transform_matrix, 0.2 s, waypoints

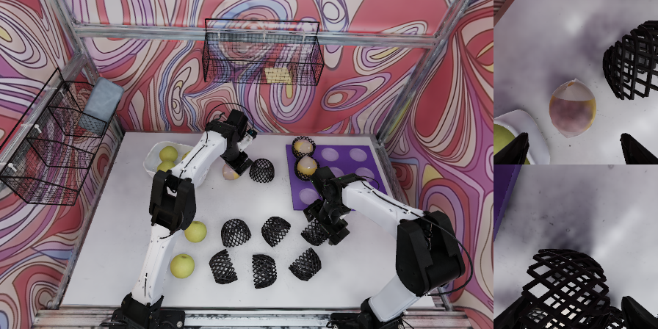R 263 -203 69, -2 0 -100, -81 -58 1, 88. L 505 86 110, 34 -10 -94, -66 -74 -16, 89. Camera -121 54 886, 62 -2 -78, 1 -100 3
right matrix: 0.579 -0.815 -0.020 0.263 -0.815 -0.579 0.005 -0.203 -0.015 0.013 -1.000 0.069; gripper: 0.088
left matrix: 0.672 -0.658 0.340 0.505 -0.670 -0.736 -0.098 0.086 0.315 -0.162 -0.935 0.110; gripper: 0.089

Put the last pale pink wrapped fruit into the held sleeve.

right matrix: 0.581 -0.814 -0.015 0.263 -0.814 -0.581 0.005 -0.203 -0.013 0.010 -1.000 0.076
left gripper: 0.090
